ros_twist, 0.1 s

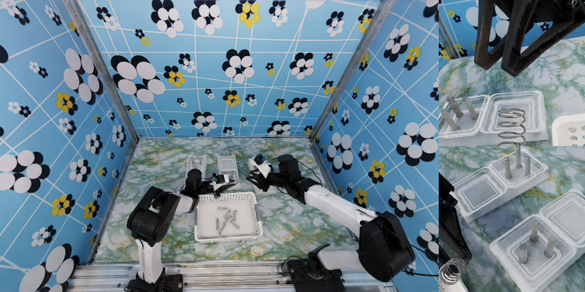R 345 -105 184, 52 69 -51, 77 -64 -7, 34. L 337 -23 147, 14 -99 -10, -96 -11 -27, 15. Camera -74 84 878, 66 -7 -75, -10 -99 1

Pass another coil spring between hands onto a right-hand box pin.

right_twist: {linear: {x: -0.019, y: 0.019, z: 0.008}, angular: {x: 0.07, y: -0.07, z: 0.15}}
right_gripper: {position: 0.035}
left_twist: {linear: {x: 0.024, y: -0.002, z: 0.006}, angular: {x: -0.15, y: 0.04, z: 0.10}}
left_gripper: {position: 0.000}
